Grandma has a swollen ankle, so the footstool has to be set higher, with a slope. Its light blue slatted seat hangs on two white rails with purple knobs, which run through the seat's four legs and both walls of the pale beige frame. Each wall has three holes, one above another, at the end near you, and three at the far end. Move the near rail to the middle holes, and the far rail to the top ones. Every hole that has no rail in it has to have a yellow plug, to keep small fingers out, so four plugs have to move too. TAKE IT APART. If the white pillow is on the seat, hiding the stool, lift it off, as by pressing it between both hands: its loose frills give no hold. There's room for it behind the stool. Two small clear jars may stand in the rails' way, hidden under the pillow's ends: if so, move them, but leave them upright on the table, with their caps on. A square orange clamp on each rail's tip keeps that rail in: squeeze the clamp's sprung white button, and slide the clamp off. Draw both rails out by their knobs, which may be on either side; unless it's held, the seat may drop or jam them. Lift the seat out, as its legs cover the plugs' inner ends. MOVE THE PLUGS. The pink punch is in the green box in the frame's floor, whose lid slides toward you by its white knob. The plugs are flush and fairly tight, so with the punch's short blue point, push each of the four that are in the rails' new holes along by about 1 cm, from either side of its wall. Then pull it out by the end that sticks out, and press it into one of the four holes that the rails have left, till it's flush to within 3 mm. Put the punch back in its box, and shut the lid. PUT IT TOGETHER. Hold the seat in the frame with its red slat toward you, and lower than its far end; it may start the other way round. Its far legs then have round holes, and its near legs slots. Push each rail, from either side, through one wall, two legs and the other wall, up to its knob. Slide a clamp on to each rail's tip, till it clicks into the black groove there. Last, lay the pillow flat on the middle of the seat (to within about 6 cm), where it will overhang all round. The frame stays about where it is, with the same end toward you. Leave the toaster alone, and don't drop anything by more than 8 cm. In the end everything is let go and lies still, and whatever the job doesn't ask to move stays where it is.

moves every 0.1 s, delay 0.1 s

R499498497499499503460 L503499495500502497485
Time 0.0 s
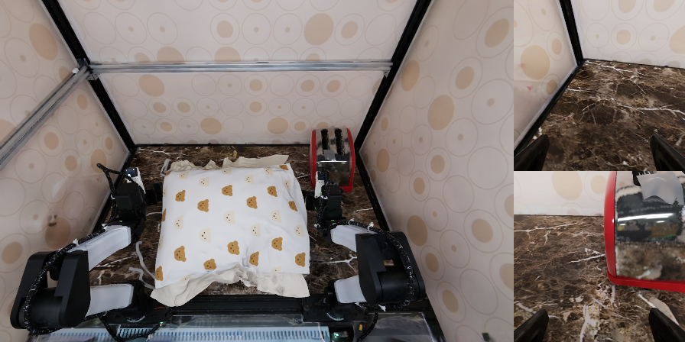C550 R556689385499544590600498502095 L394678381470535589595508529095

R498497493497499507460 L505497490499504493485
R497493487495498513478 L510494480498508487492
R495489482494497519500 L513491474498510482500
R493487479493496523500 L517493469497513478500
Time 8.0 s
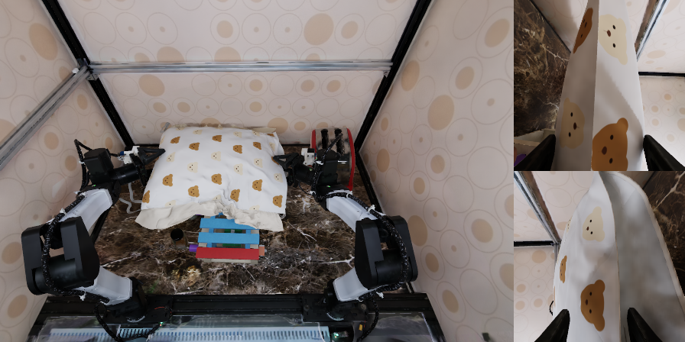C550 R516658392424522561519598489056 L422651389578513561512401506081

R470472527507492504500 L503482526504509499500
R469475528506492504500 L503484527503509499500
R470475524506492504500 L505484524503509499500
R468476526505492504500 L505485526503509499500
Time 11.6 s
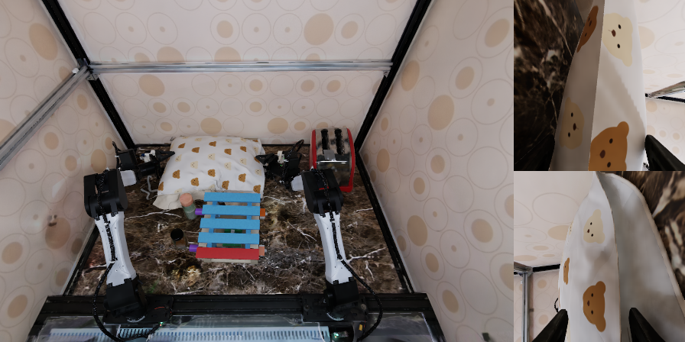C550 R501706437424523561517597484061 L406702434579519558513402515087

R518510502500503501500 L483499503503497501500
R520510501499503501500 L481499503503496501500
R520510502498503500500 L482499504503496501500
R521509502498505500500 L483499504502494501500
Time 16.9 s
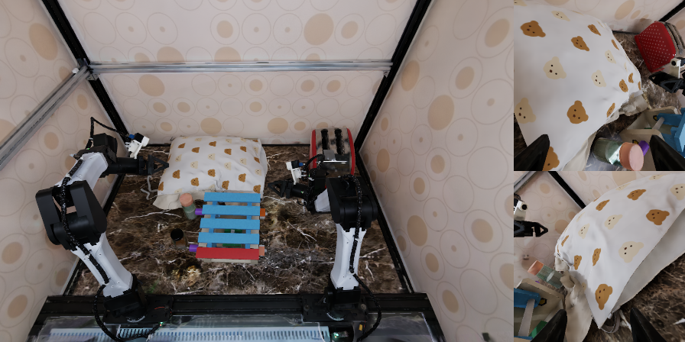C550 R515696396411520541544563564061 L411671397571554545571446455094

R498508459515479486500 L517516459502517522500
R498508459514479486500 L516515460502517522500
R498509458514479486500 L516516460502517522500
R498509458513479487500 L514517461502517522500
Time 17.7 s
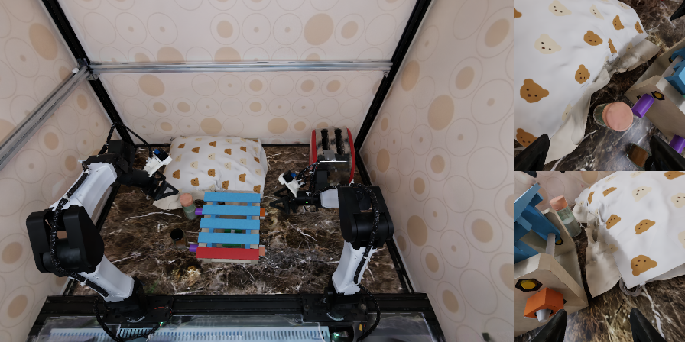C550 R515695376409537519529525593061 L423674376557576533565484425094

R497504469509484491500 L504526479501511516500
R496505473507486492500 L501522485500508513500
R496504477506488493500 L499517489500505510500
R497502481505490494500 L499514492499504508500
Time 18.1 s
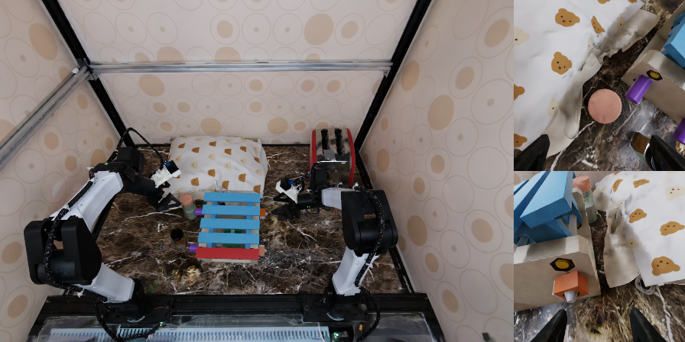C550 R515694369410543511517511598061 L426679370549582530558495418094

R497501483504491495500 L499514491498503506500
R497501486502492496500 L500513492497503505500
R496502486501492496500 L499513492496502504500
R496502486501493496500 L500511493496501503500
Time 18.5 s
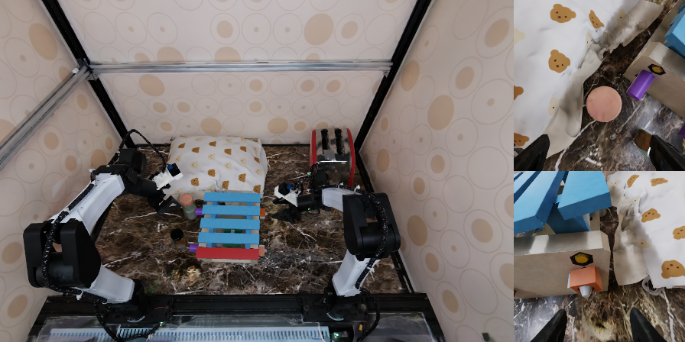C550 R515694365412547507510503599061 L426680369546583531555500417094

R497501487501494496500 L500510493496501502500
R497501490500495498500 L500510493496501502500
R497502492498496499500 L499510493496501502500
R497504493496497500500 L500509493496500502500
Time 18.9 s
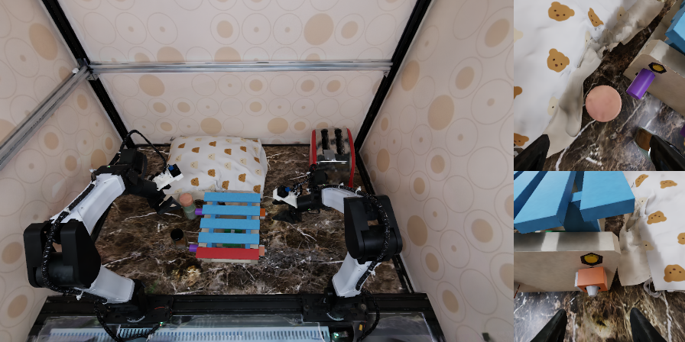C550 R515693364414550507506498600061 L426680369546584531555500417094

R496503494496498500500 L500507495497500501500
R496503495496498500500 L500505496
R497503496497498500500 L499503497
R498503498 L499501498
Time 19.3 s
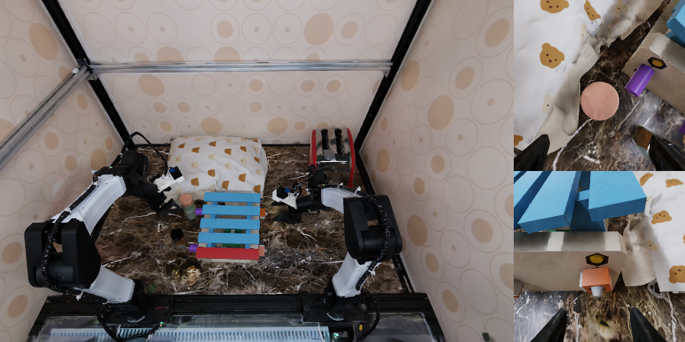C550 R514694362414551505505499600061 L426682368544585529555500416094

R499503499 L500501499
R499504499
R500503499
R500501500
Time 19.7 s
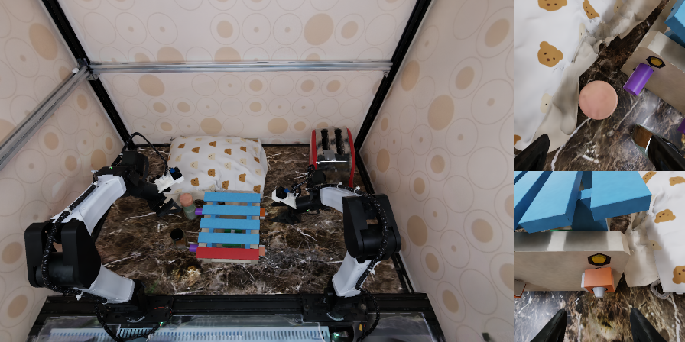C550 R514694362414551503504500600061 L426682367544585528555499416094

hold
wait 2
R498501501503500501500 L504510503
R497503501507500501500 L508520506
R496506500511500500500 L513532511
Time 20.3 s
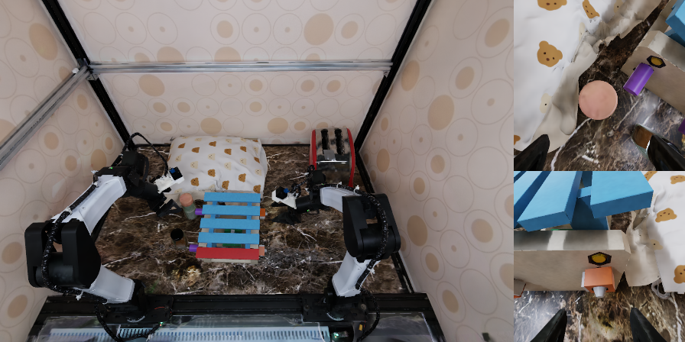C550 R514694362414551503504500600061 L426683367544585528554499416094

R496508499513500500500 L516538516
R497505501514500500500 L513533518
R495500505514501500500 L511528519504499500500
R493498506513501499500 L510522519505498500500
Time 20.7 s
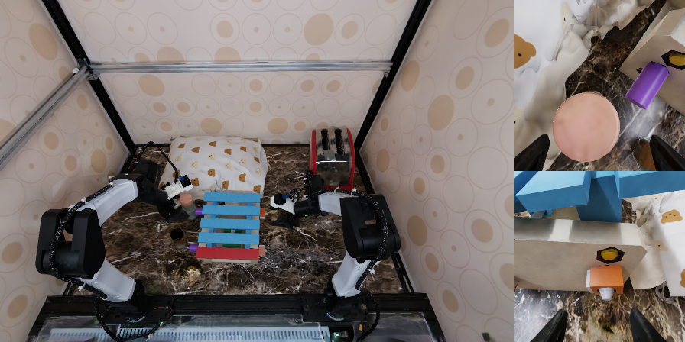C550 R513698360414550505502494600061 L430694368545586523553495416094

R493497505510502499500 L509518516504499500500
R492497505508502499500 L508516513503499500500
R492496505505503499500 L506513512503499500500
R492496504504502500500 L505512510503499500500
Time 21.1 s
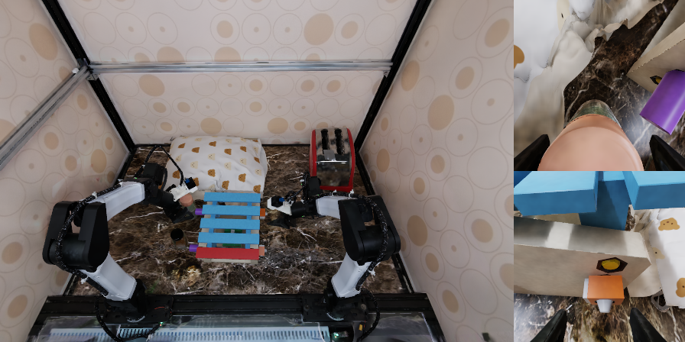C550 R510698361414550508501485599061 L433701371545586525554497416094

R493497503503503500500 L505511509
R494498503503503499500 L504508507
R494498502502503499500 L503504506
R493498502502503499500 L502502505
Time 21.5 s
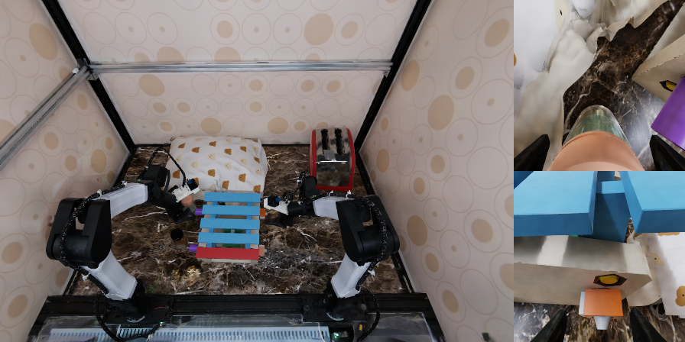C550 R507698362414549509501484599061 L434704372545586526554498416094

R493498502502503499500 L502502504
R496498502502503500500 L501502504
R499499502502503500500 L502502503
R502499502502503500500 L501502502
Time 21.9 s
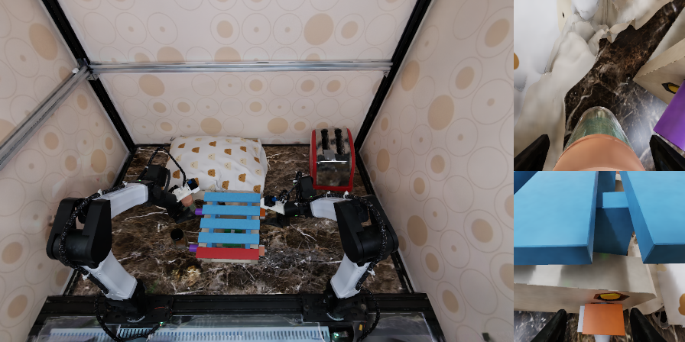C550 R504698362414550509501484599061 L434704373545585527554499416094

R502499502502502499500 L501501502
R502500501502502499500
R502500501502502499500
hold
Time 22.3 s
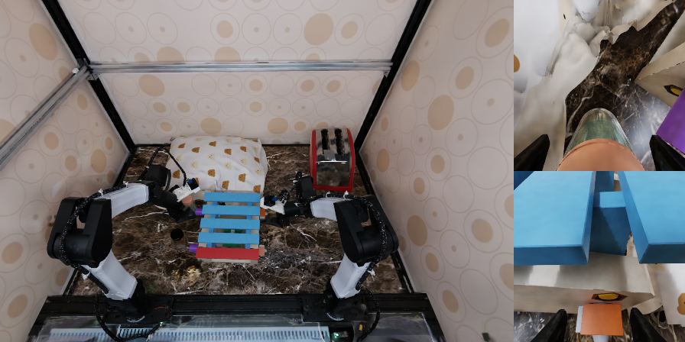C550 R504698362414550510501484599061 L435704373544585528554499416094

R501498501
R500496502
R500497501
hold
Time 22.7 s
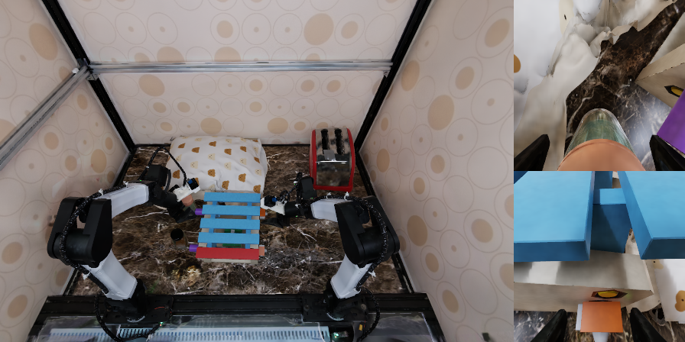C550 R505698362414550511503482598061 L435704374544585528554499416094

hold
hold
R500500499500500500495 L500501499499500500495
R500500500500500500495 L500501499499500500495
R500500500500500500490 L500501499500500500490
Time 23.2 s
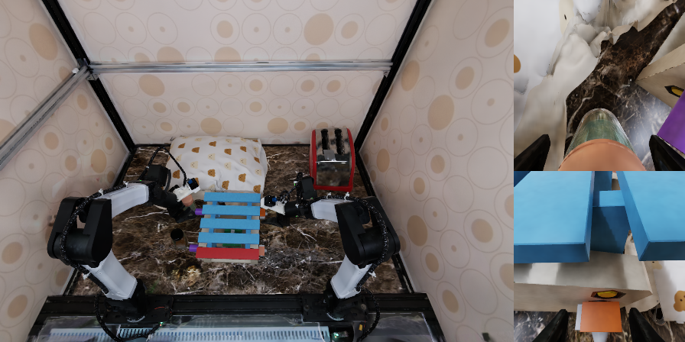C550 R505698362414550512503482598057 L435704374544585528554499416092

R500500500500500500490 L500501499499500500490
R500500500500500500490 L500501498499500500490
R500500500500500500490 L500500498499500500490
R500500500500500500490 L500500498499500500490
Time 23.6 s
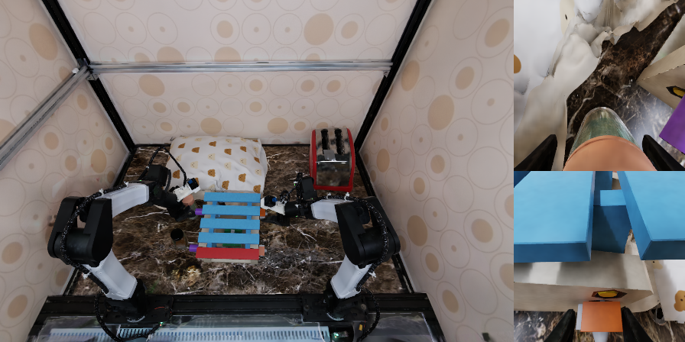C550 R505698362414550512503482598043 L435705374544585528554499416078

R500500500500500500490 L500500498499500500490
R500500500500500500490 L500499499500500500490
R500500500500500500490 L500499500500500500490
R500500499499500500490 L500499500501500500490
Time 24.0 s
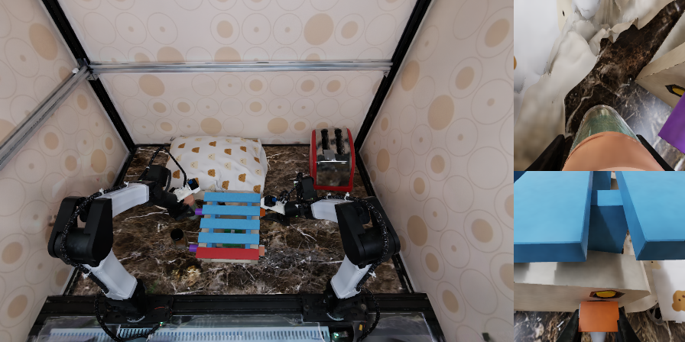C550 R505698362414550512503481598031 L434705373544585527554498416063

R500500499499500500495 L500498501501500500490
R500500499499500500495 L500498502501500500490
R500500499499500500495 L499498502501500500490
R500500499499500500505 L499498502502500500490
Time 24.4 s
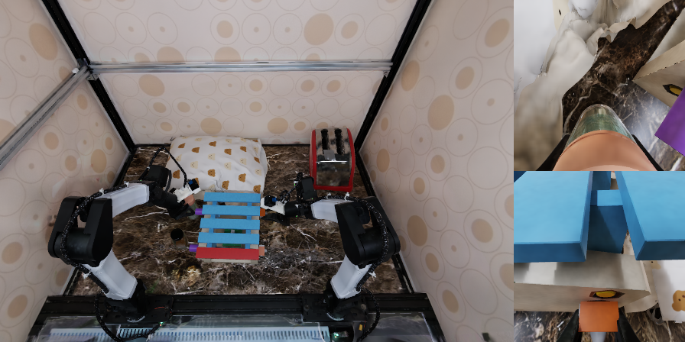C550 R505698362414550512503481598031 L435705373545586526554498416052

L499498502502500500495
L499498502501500500495
R502501499 L496488502501500500495
R505501499 L493478503501500500505
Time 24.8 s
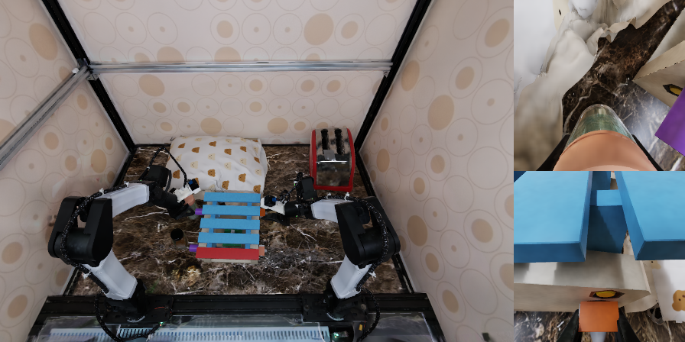C550 R505698362414550512503481598031 L435705373545586526554498416051

R508501499 L480475500501498500500
R511501499 L467472500503497499500
R512501498 L461472500505497499500
R513501498 L463475493506494499500
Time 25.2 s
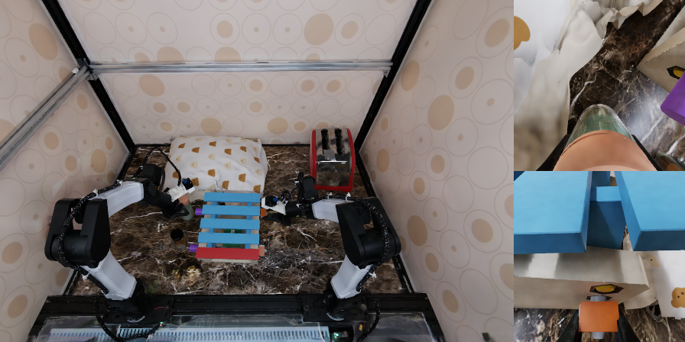C550 R506698362415550513504481598031 L427703371542587525558495419051

R513501498 L470478485506492498500
R513500497 L474482479505490497500
R514500498 L473487473504487497500
R515499498 L472490473503486497500
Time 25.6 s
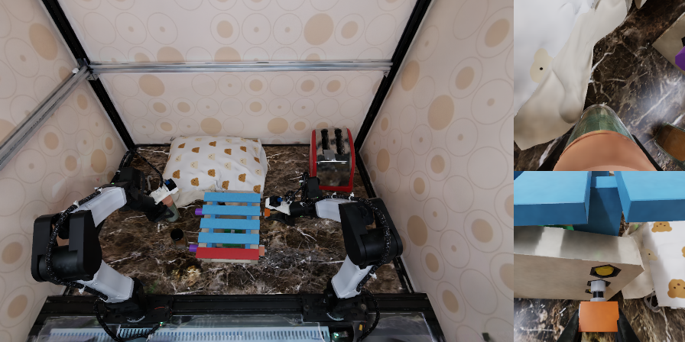C550 R510698362415550513504482598031 L415700366537587532567498426051

R514499498 L473491475503486497500
R508497499501498502500 L472490477504485498500
R503494501502497503500 L471490476504484498500
R501493503503498503500 L473491476503485498500
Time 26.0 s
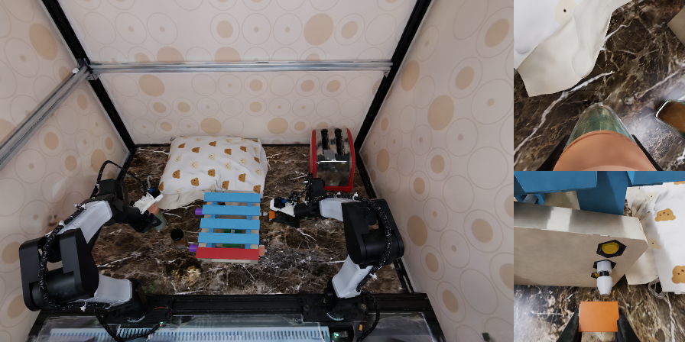C550 R514699361416552512504484599031 L406699358532587537577499437051

R500493504503498503500 L472492475503485498500
R500493505503499503500 L472493475503485498500
R500493505503499503500 L473494474503486498500
R500494505503499502500 L474493475503487498500
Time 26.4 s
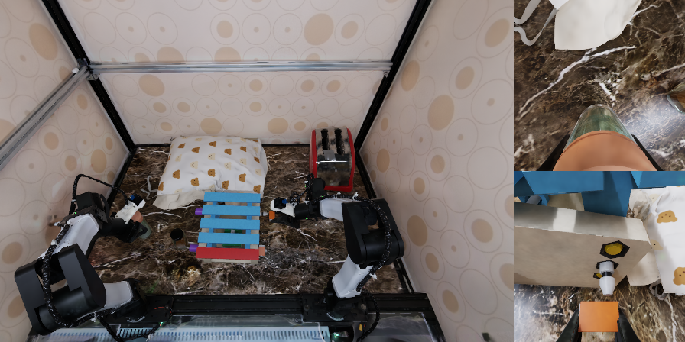C550 R514699360415551511503484599031 L393699347522587544590499456051

R500495504 L474493475504487498500
R500498502 L476493476504488498500
L477493476505488498500
L477492477505489498500
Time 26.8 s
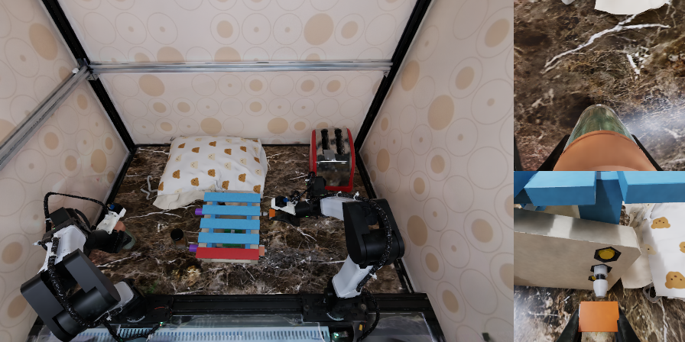C550 R514697362414550511502481598031 L383699339514588546596499473051

L478492478506490498500
L477492478506489498500
L476492479506489499500
L476491481507489499500
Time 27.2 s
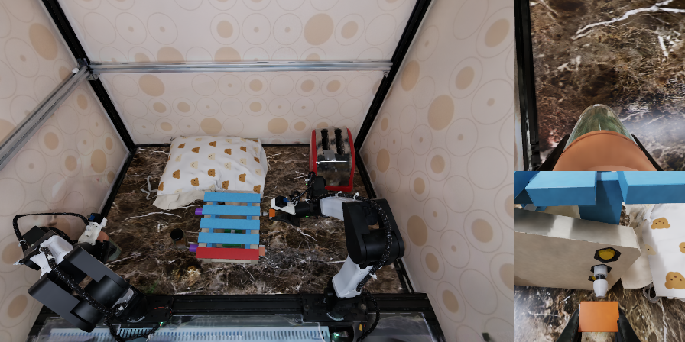C550 R514697362414550511502481598031 L372699328504588547600499493051

L474491482507489499500
L471490482507489500500
L469487484507489501500
L473489485507489502500
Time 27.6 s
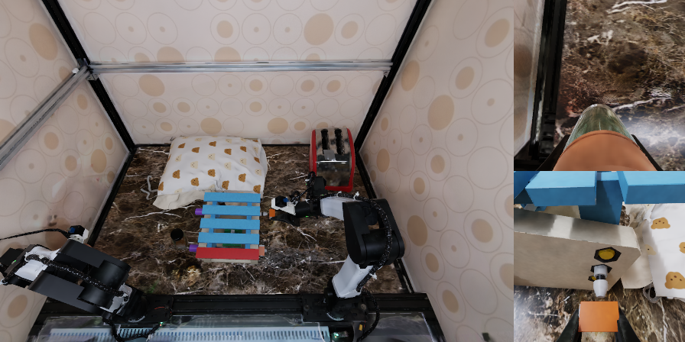C550 R514697362414550511502481598031 L364700318498588547599497510051

L479492488507490503500
L484494490507492503500
L489494497507496503500
L498498503507499502500
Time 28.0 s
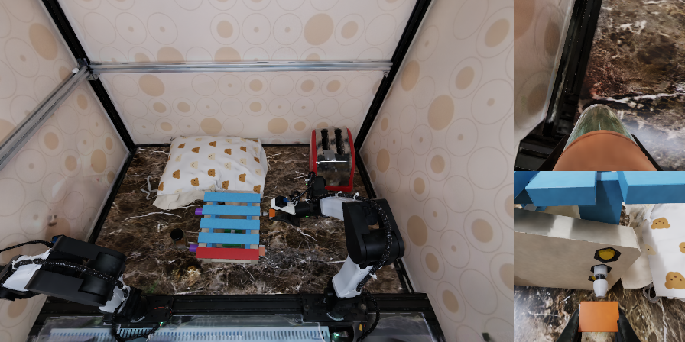C550 R514697362414550511502481598031 L357700311490588546597499523051

L505500507507501501500
L508502508507502501500
L507500508507501501500
L503495508507501503500
